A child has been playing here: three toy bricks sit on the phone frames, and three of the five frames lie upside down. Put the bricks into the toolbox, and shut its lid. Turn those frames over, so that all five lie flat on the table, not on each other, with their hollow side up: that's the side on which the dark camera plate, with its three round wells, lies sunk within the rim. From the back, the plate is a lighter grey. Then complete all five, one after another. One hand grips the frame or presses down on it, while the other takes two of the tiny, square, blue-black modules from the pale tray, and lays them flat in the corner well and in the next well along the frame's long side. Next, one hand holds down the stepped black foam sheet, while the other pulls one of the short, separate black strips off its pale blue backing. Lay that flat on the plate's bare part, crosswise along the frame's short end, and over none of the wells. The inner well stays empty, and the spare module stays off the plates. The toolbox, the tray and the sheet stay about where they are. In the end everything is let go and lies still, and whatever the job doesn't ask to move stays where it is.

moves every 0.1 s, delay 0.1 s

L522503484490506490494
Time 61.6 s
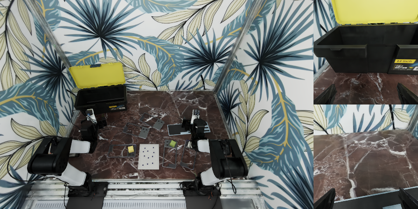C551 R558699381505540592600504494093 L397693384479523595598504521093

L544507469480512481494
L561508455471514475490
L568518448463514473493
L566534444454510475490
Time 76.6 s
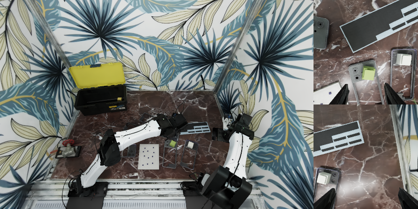C551 R590685340507591541598500483093 L523697345523593528591490460056

L498535495497510512500
L493525500497504509500
L496514502499501505500
L499501503
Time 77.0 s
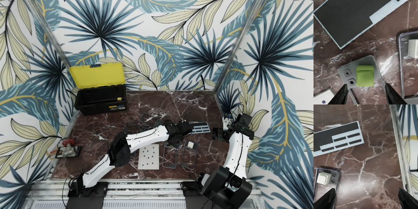C551 R590685340507591541598500483093 L524709341513597522586500449058

L500494504
L501492504
L501492505
L501492505
L501492505
L501493504
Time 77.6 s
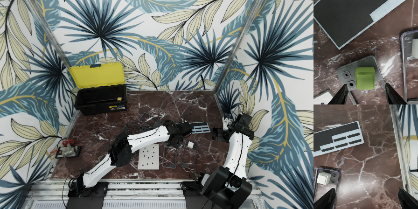C551 R590685340507591541598500483093 L524711341512597521586501449058

L500494504
L500495503
L500495502
L500496501
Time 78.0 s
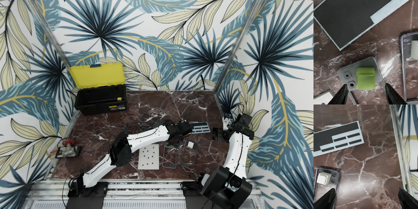C551 R590685340507591541598500483093 L524711342512597522586500449058

L500496501
L500497500
L500497500
L500497500
L500497500
L500497500
L500497499
L500497500
L500497500
L500497500
L500497500
hold
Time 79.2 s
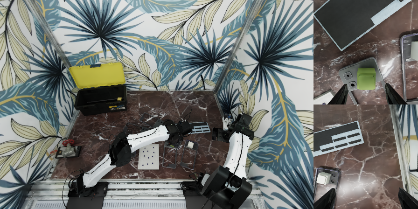C551 R591685340507591541598500483093 L524710342513597523586501449058

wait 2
L500502499
L500502499
L500508500499501500500
L500513501500503500500
L499517501
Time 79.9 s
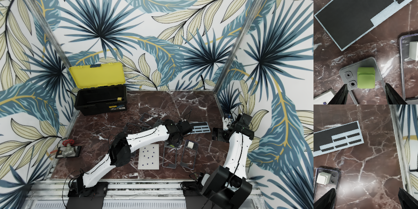C551 R591685340507591541598500483093 L524709342513596523586500449058

L500516501
L502513502
L503511503
L503508502
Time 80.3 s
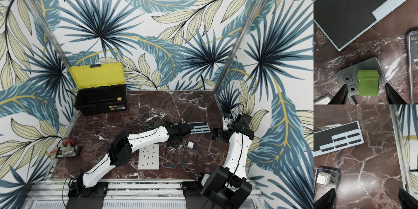C551 R591685340507591541598500483093 L523714342512597522585502447058

L503504502
L502503502
L501503501
L501503501
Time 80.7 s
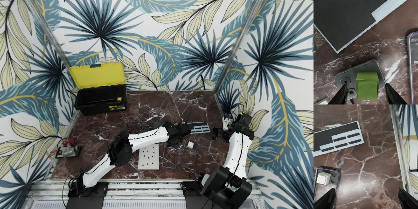C551 R591685340507591541598500483093 L524715342513597523585501447058

L500503501
L500503501
L500503500
hold
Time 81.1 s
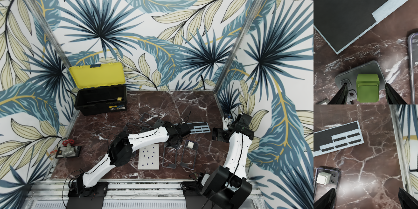C551 R591685340507591541598500483093 L524716343513597523585501447058

hold
hold
hold
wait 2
L500501499499500500463
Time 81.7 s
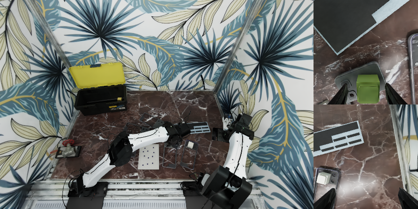C551 R591685340507591541598500483093 L524716343513596523585501447058

L500501499499500501463
L500501499499500501479
L500501499499500501492
L501501500500500500492
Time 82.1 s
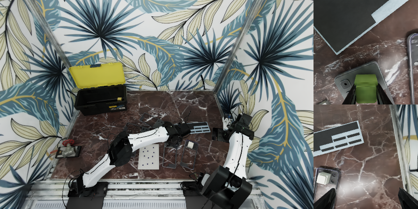C551 R591685340507591541598500483093 L524716343514597522585500447030

L501501500500500500492
L502484501502500497490
L503466501503500494490
L504450502505500490490
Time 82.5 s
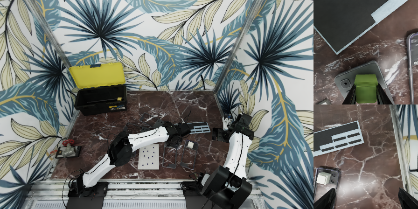C551 R591685340507591541598500483093 L524715343514597522585500447030

L505434502506499487490
L500432505507498485490
L493441506506496487490
L469459516502483488490
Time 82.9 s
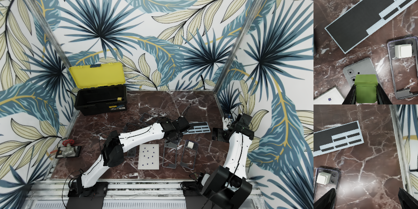C551 R591685340507591541598500483093 L525697343525593527585493447030

L449473526499471489490
L432481535497461488490
L429479540497457485490
L430477540499456483490
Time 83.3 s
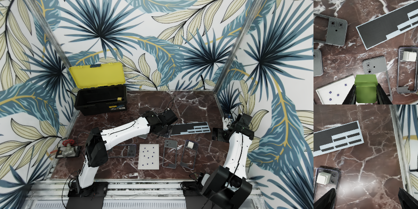C551 R591685340507591541598500483093 L508689350524592531594485471030

L431477538500456483490
L431479537500457483490
L431481536500457484490
L430483536501457484490
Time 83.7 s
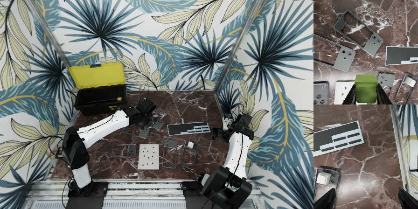C551 R591685340507591541598500483093 L484682363521589540595472514030

L429484535501458484490
L428485533501458484490
L428485533501459484490
L429485533502459484490
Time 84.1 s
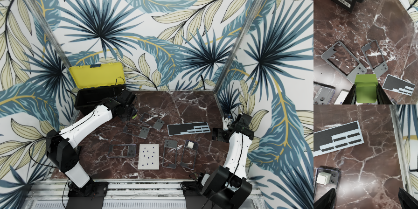C551 R591685340507591541598500483093 L459676375513587548575460553030

L430486532502460483490
L430485532503460483490
L430481533505461483490
L433478537507461483490
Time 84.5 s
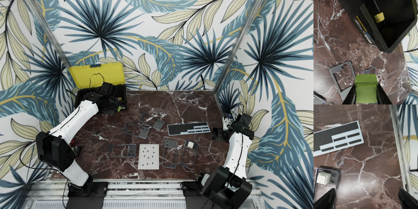C551 R591685340507591541598500483093 L434673386503586551539452578030

L435481538506461483490
L445491544505467485490
L453500548504472487490
L467506554505483491490
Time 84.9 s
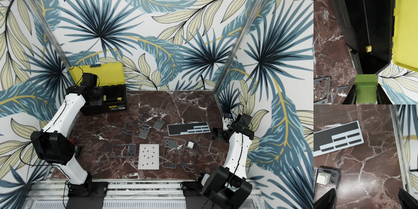C551 R591685340507591541598500483093 L414664397495581558503442581030

L475506559506491494490
L483505564508496497490
L487504569509498498490
L491514560506499499490
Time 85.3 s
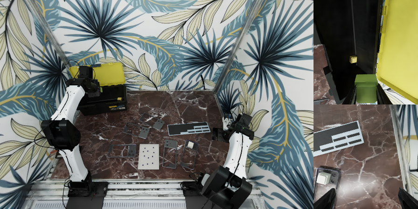C551 R591685340507591541598500483093 L404665418492578563487437577030

L494525549
L496541529496500499490
L497550517492500499490
L498555510490500499490
